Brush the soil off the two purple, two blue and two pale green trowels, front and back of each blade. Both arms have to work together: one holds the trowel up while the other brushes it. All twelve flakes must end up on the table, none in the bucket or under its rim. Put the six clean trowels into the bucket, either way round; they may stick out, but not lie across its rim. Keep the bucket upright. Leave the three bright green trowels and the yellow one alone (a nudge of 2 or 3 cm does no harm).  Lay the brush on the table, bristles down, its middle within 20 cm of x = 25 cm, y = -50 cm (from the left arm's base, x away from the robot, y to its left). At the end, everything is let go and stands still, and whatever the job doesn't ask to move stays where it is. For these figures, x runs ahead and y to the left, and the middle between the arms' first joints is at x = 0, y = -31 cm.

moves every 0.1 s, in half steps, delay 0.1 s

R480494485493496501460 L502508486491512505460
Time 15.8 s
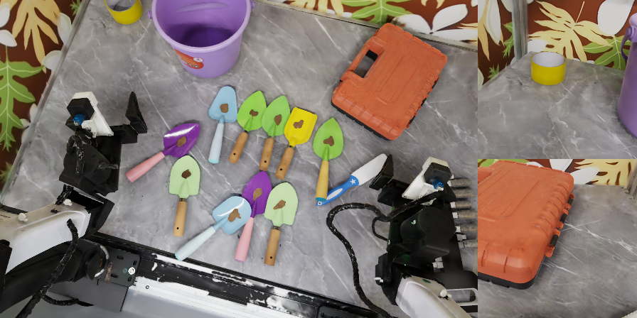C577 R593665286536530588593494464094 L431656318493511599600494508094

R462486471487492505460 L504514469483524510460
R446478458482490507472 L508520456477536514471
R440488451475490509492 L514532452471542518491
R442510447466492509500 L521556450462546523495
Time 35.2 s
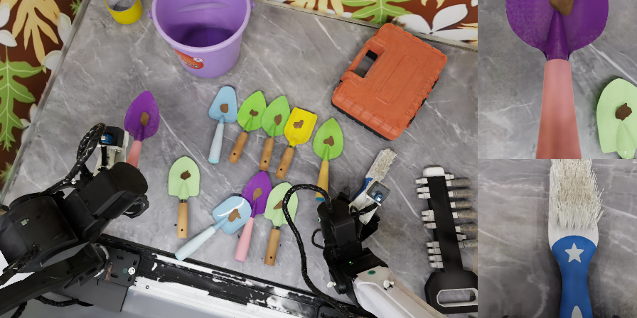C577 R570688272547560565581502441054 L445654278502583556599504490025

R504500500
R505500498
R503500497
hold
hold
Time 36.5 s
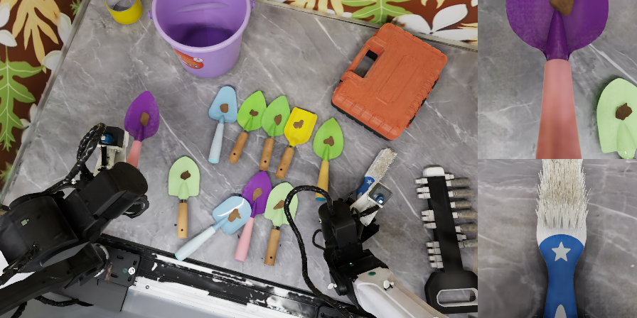C577 R571688272548559565580503440022 L445654278502583556599505490025

R501502498500500500479
R500502500500500500479
R496464498495496496490
R491428496491494492490
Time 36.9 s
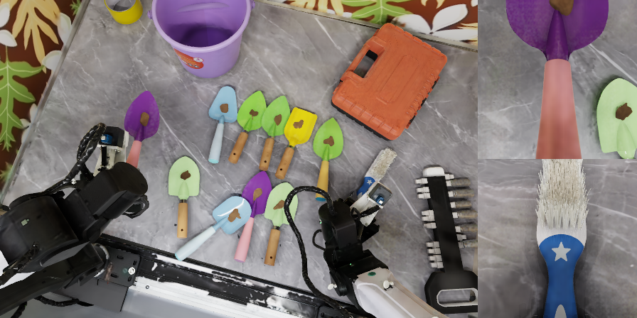C577 R571688271548559565580503440022 L445654278502583556599505490025

R486404492478486484490
R485400489469480476490
R490428472454476465490
R498450458444474459490
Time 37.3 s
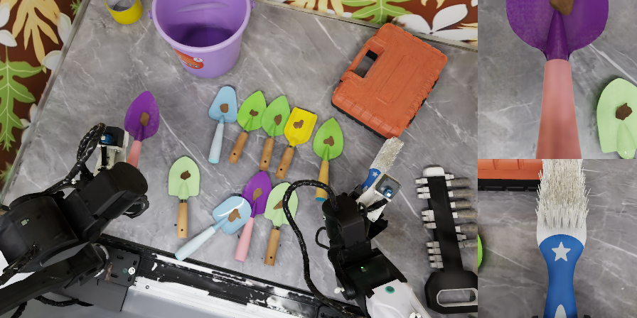C577 R569673273547558566582499443022 L445654278502583556599505490025

R503456458443474456490
R503450462446472458490
R503448467450472459490
R504448469452472460490
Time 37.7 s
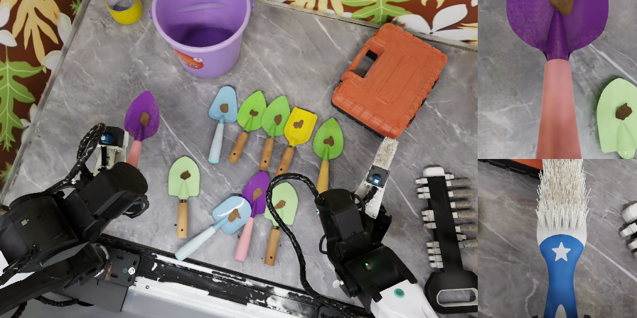C577 R567666270550565557586472457022 L445654278502583556599505490025

R505452472452472460490
R505456474453470458490
R505460474453470458490
R506462474452470460490
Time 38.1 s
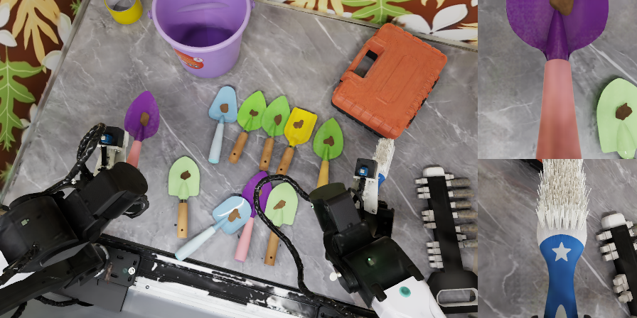C577 R567660268554568550584451476022 L445654278502583556599505490025

R508460477454472461490
R509462480454470461490
R507464479454470461490
R509466480452470460490
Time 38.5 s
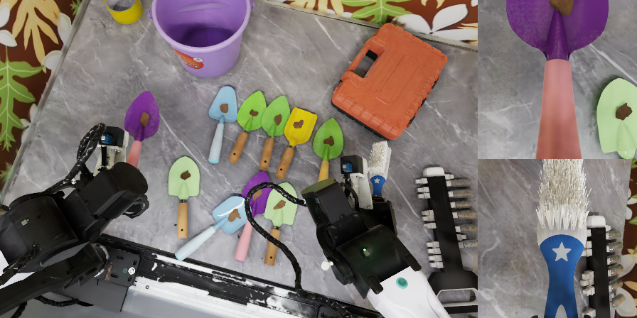C577 R567656266559568543576435498022 L445654278502583556599505490025

R509468480452470460490
R510468481454470461490
R510470481454470461490
R510470482454470461490
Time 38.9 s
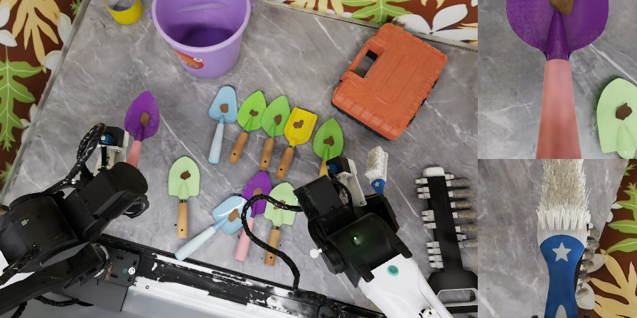C577 R567654264565566537563426522022 L445654278502583556599505490025

R511472485454470461490
R511474485454470461490
R513476486454470461490
R511476485454470461490
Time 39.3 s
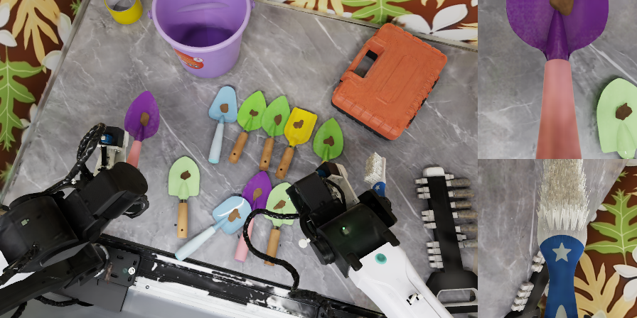C577 R568653263570563533547424544022 L445654278502583556599505490025

R512476488452470460490
R512476488452470460490
R511478489452470460490
R512480488452468460490
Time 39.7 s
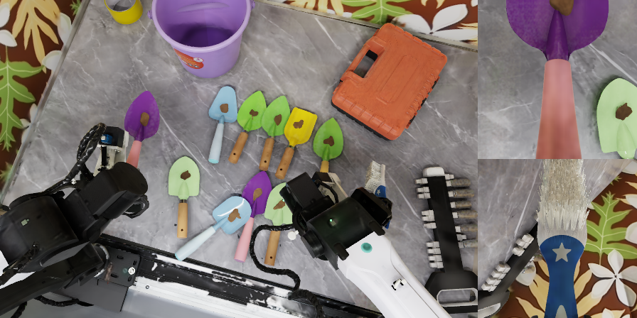C577 R569653262576557530529428563022 L445654278502583556599505490025

R512482488452468460490
R514486488451470457490
R517492485447470456490
R518494484445470455490
